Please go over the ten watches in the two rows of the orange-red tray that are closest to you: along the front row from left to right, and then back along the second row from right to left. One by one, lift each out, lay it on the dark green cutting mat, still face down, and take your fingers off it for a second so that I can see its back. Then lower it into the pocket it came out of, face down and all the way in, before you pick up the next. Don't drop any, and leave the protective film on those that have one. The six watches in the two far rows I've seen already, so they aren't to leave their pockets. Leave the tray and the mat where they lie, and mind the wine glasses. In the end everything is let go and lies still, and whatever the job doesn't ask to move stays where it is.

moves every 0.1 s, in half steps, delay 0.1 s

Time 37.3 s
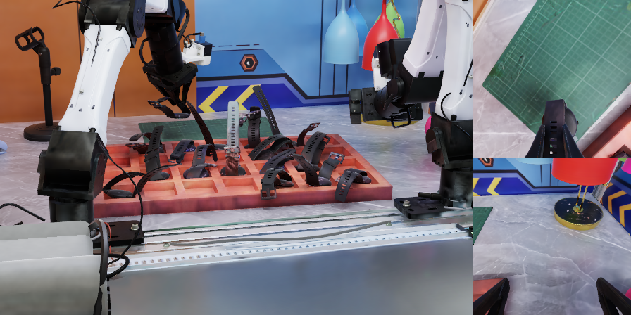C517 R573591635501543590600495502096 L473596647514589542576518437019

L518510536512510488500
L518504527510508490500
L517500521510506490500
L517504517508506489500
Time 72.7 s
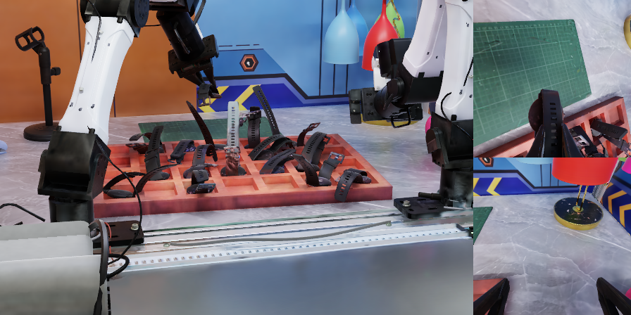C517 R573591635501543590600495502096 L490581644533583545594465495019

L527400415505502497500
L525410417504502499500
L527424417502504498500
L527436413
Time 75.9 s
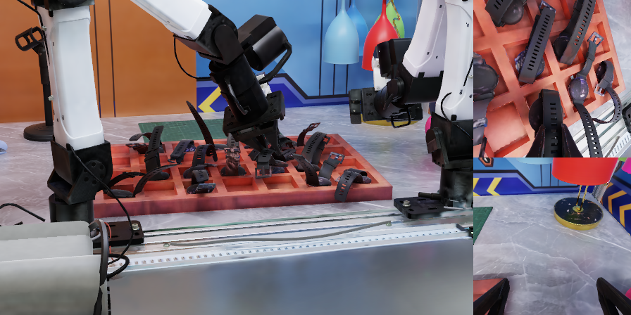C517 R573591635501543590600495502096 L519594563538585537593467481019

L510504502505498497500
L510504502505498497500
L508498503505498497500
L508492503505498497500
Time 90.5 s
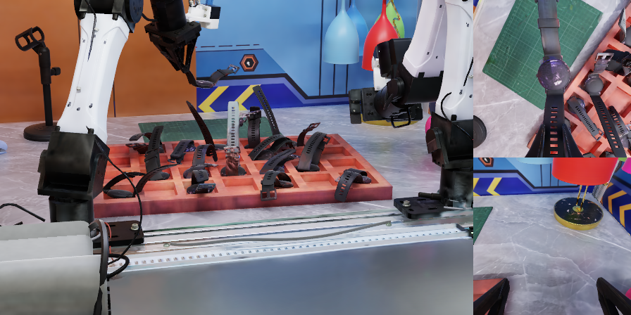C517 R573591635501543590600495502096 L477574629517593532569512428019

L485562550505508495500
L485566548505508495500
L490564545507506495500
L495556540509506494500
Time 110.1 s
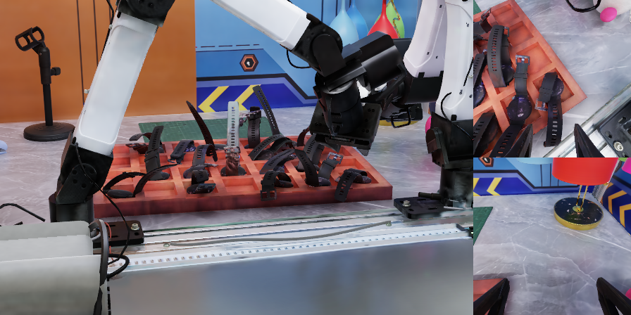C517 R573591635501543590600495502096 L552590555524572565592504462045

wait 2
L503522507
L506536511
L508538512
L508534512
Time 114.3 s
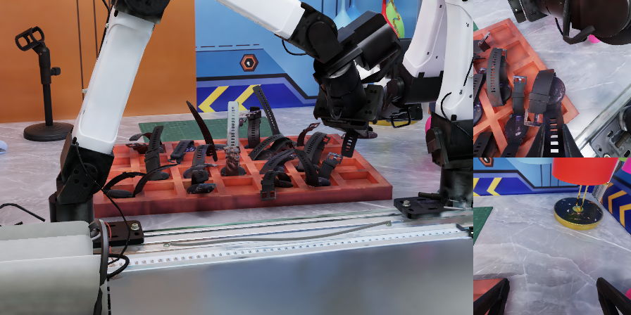C517 R573591635501543590600495502096 L555583562531569565591498458019

L452418567504520501500
L457428559504522499500
L462438554504524499500
L464446555504524499500
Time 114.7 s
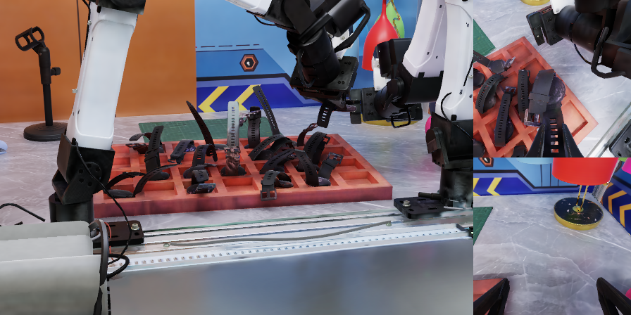C517 R573591635501543590600495502096 L546574574534569564588500453019

L466444557507524497500
L467440559507524495500
L469438560509526495500
L471434560509526494500
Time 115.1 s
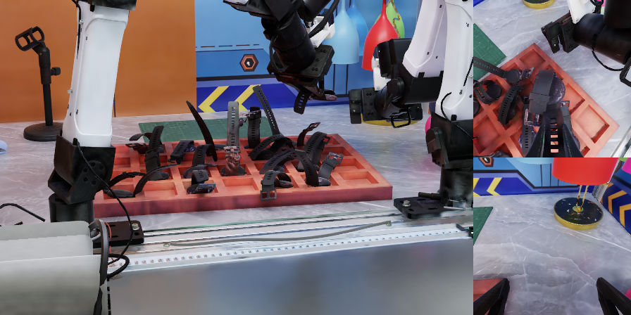C517 R573591635501543590600495502096 L538572585536571560584502446019

L473428562510526492500
L475418563512526490500
L476412565512526490500
L477414563512526490500
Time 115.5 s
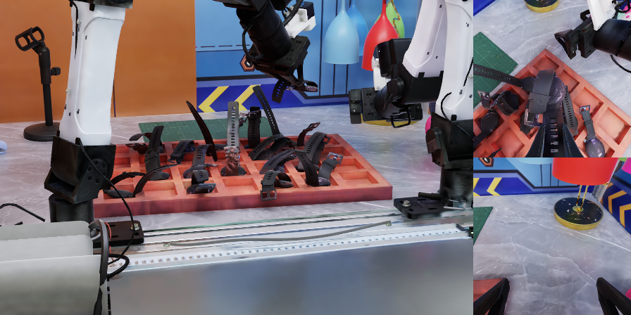C517 R573591635501543590600495502096 L530569596540572557580503440019

L477424561511526494500
L477436561509526495500
L477450561506526499500
L473456560504526499500
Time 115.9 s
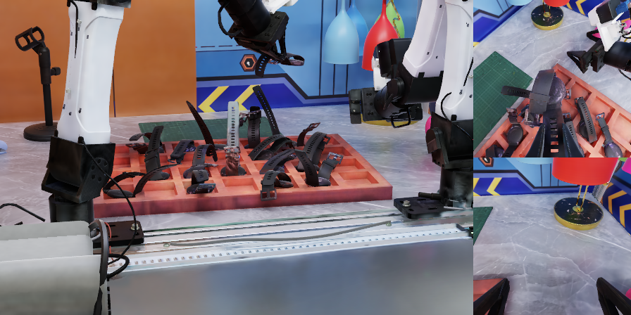C517 R573591635501543590600495502096 L523560607546569556575503434019

L471454560504526499500
L472450558504528499500
L474448558505528497500
L472452556504528499500
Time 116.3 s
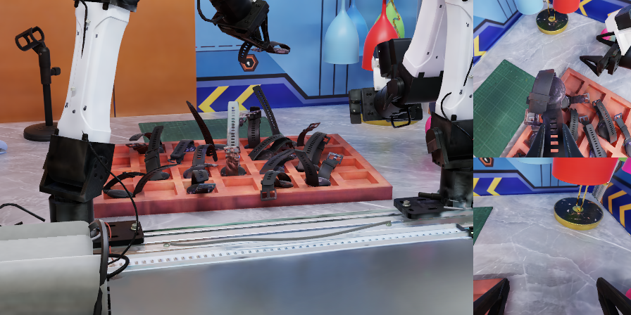C517 R573591635501543590600495502096 L516556619550569553570505429019

L470458554502528498500
L468470553502528498500
L469482551502528498500
L469502547500528500500
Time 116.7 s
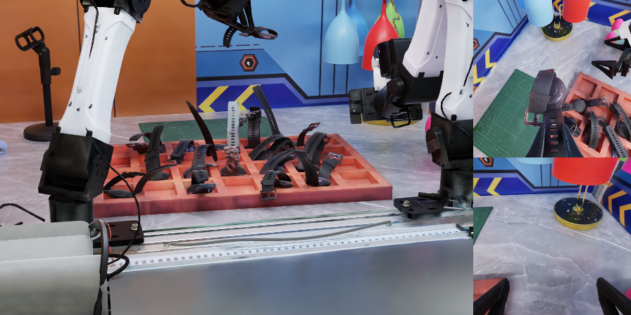C517 R573591635501543590600495502096 L509551631554568550563506423019

L474516546500528500500
L481536537498526498500
L487550528498524498500
L495560517499520496500
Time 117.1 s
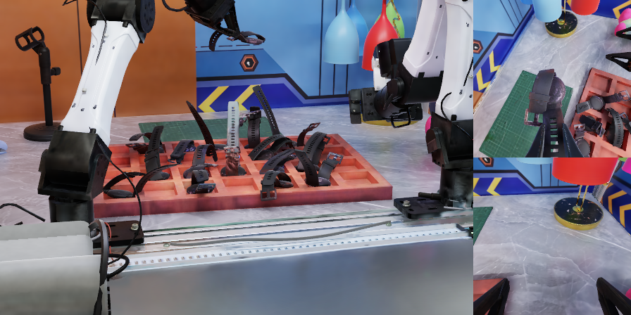C517 R573591635501543590600495502096 L502557641556570545556507418019

L503556517501518494500
L508558514503514494500
L509562518503512492500
L509570518501510494500
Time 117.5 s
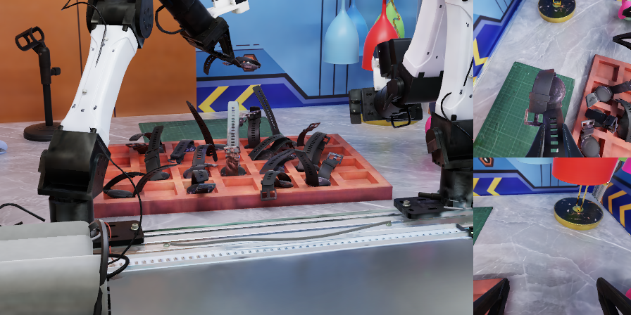C517 R573591635501543590600495502096 L500570642557572538552504414019

L506566521501510492500
L506566521503508492500
L507572519501508492500
L507570517501508492500
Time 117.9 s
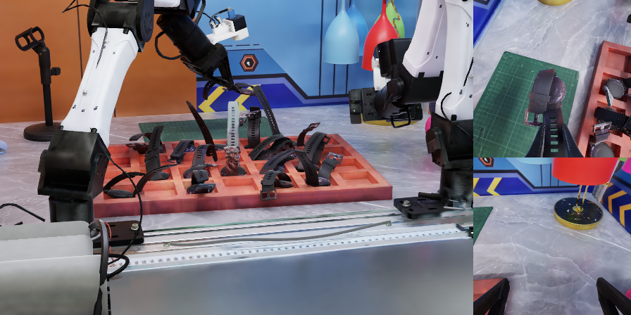C517 R573591635501543590600495502096 L500584643558574534550502413019

L509558518501508492500
L507546516503508492500
L508532512503506492500
L508524510504506490500
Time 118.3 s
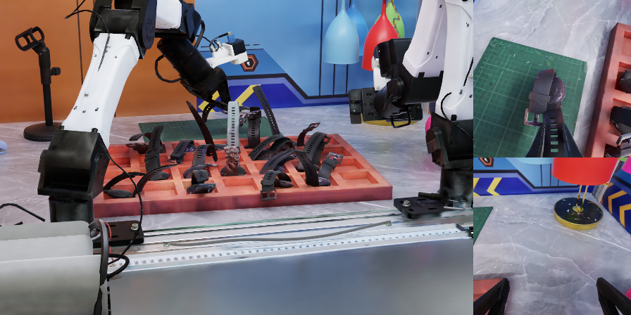C517 R573591635501543590600495502096 L499596645558575532549500413019

L509520508504506490500
L509518508504506490500
L507516505503506492500
L507512505503504492500
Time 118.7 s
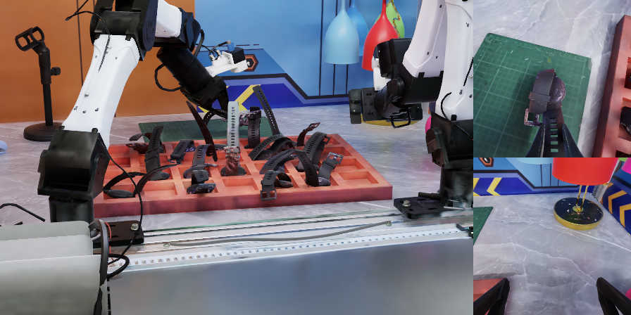C517 R573591635501543590600495502096 L499600645558575532548501412019

L508512503501504492500
L508514503501504492500
L507512505501504492500
L508508503501504492500
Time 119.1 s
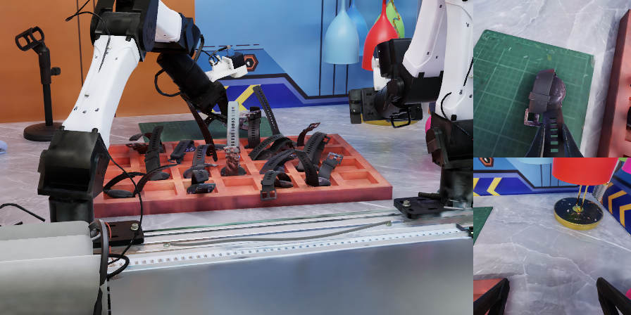C517 R573591635501543590600495502096 L499602645558575533548501412019

L508504503501504492500
L508500501501504492500
L508496503501504492500
L508496501501504492500
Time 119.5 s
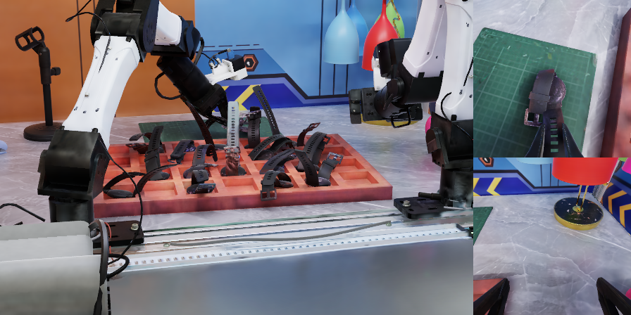C517 R573591635501543590600495502096 L499604646558574533548501412019

L508496501501504492500
L506496501501504494500
L504500501
hold
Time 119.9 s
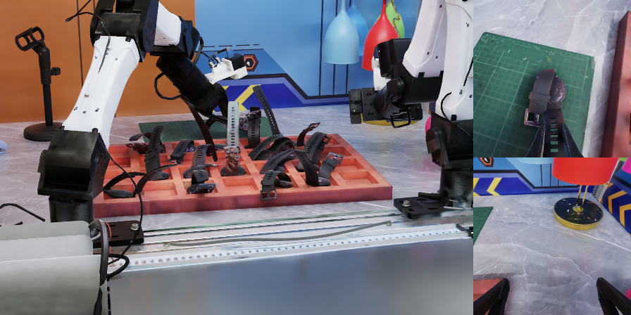C517 R573591635501543590600495502096 L500603646560573533547501412019

hold
L502494502
L502492502
L502492502
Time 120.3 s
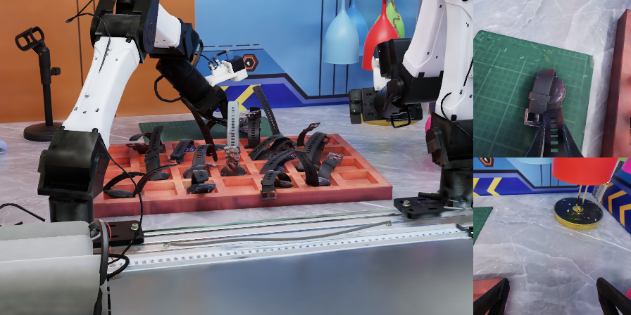C517 R573591635501543590600495502096 L500604645561572532546500411019

L502492502
L502492502
L502492502
L500492502
L500494502
L500494502
L500496502
L500496500
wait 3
L500500498498500500527
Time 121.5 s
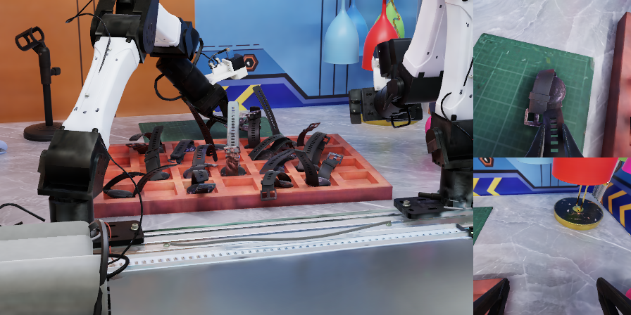C517 R573591635501543590600495502096 L500603646561572532546500411019

L500500498498500500527
L500500498498500500516
hold
hold
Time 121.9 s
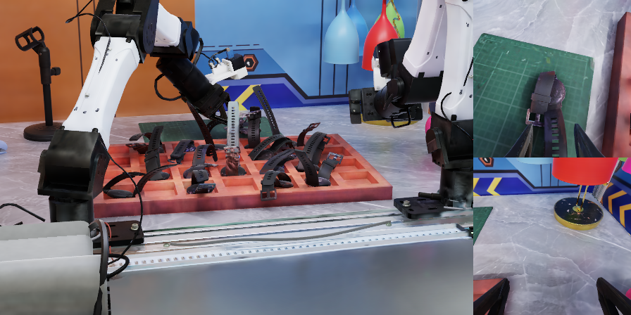C517 R573591635501543590600495502096 L500603646561572532546500411046

hold
L500464502504500499515
L502430502511500498515
L500396500515500497522
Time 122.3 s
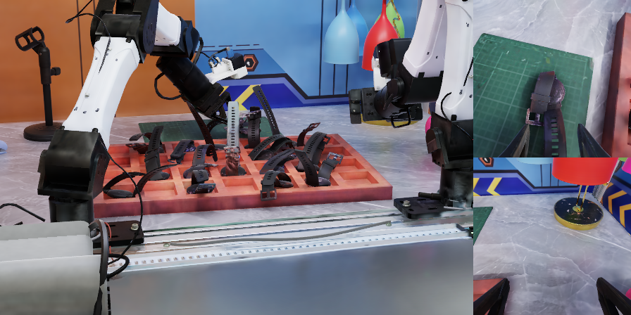C517 R573591635501543590600495502096 L500602646561572532546500411056

L499366496517500495515
L498358489517500495508
L497368483513500496500
L496430487506500499500
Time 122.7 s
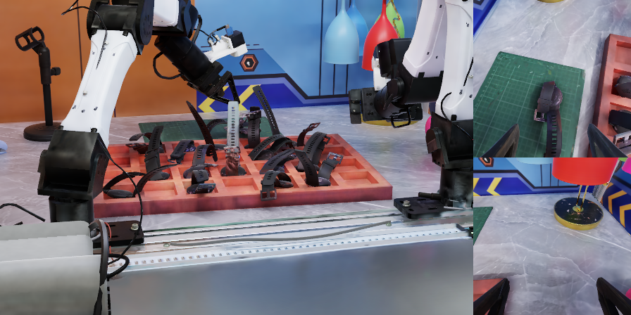C517 R573591635501543590600495502096 L500588645562569536546504411075

L497488495
L499538504496500501500
L501566508494500501500
L500588512491498503500
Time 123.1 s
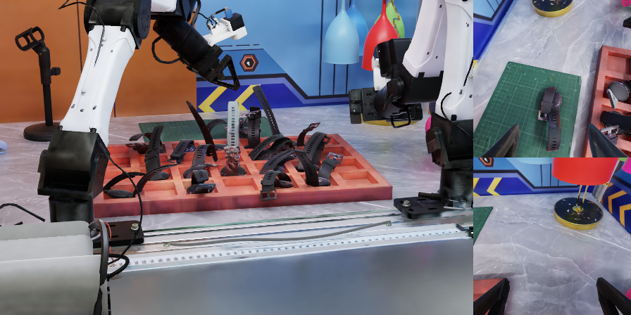C517 R573591635501543590600495502096 L500582645563568538546506411075

L502602514491498503500
L501586508491500503500
L501574508496498501486
L501562508498498502486
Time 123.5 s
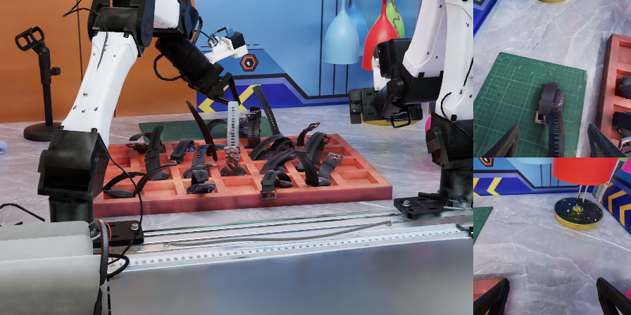C517 R573591635501543590600495502096 L500592647562570535546504411072

L500558510500498500492
L501556508
L498556500494498501485
L497554495491498503485
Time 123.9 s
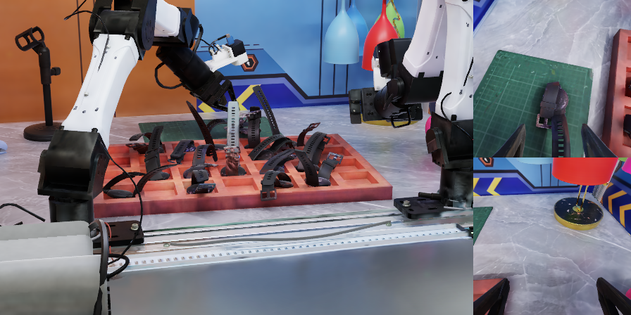C517 R573591635501543590600495502096 L501596648563569536546505411058

L497552491491498503492
L496550489491498503500
L496552487489498502500
L496552487489498502500
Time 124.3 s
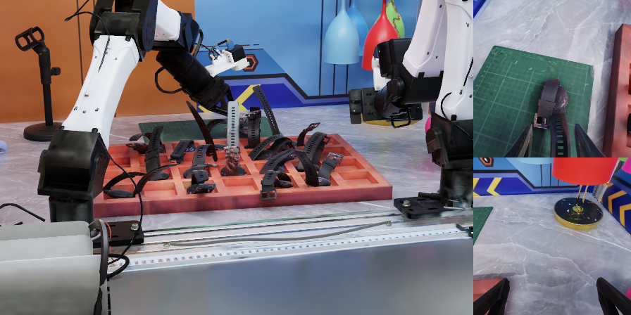C517 R573591635501543590600495502096 L501599647562570535546503411047

L496546489491500503500
L496546489491498503500
L496542489491498503500
L498542489491498503500
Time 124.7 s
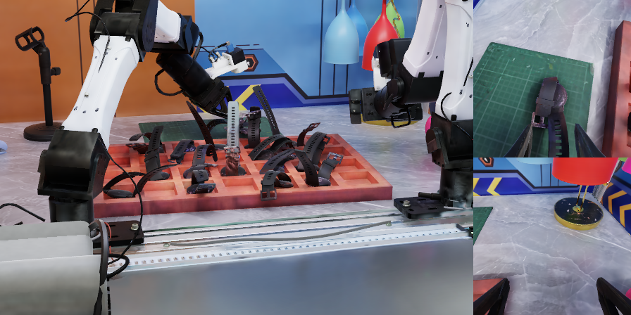C517 R573591635501543590600495502096 L500600647562571534546502411047

L497538493494498501500
L497536493494498501500
L497532493494500501500
L498522498
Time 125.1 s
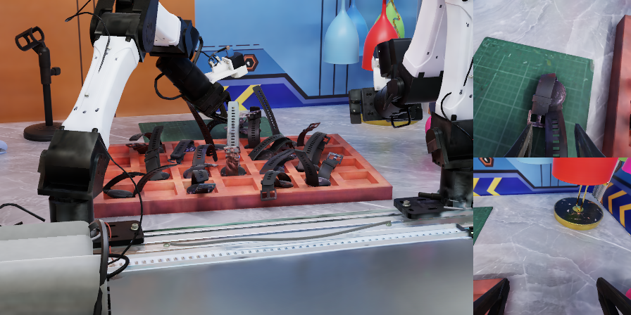C517 R573591635501543590600495502096 L500603646562571533546501411047

L498508500
hold
L500494502
L500494502
